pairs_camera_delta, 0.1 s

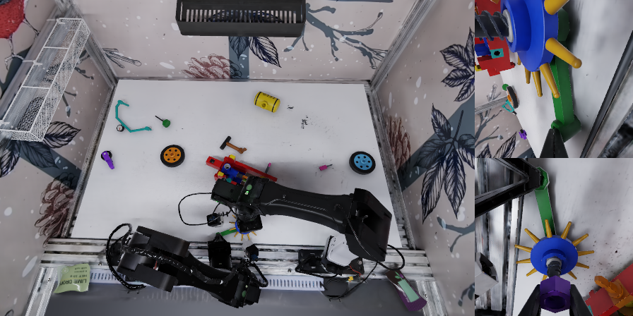R 26 192 825, -4 45 89, -19 -88 43, 26. L -60 254 852, -12 -46 88, 2 89 46, 0. Camera 908, -1 -45 -89

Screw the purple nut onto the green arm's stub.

R: position x=-1 y=+7 z=+9 rotation rx=-0.7 ry=-0.5 rz=-0.2 grip=-26 | L: position x=+1 y=+4 z=+2 rotation rx=-1.0 ry=+0.3 rz=-0.7
